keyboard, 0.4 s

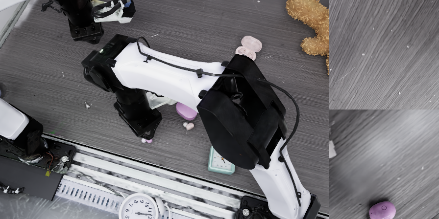R -46 654 230, 16 96 -21, 61 -26 -75, 34. L -177 578 457, 2 98 19, 23 18 -96, 34. Camera 703, 0 92 40, 100 0 0

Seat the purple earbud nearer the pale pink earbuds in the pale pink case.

R> d4 f14 s1 k1 l1 x1 L> x1
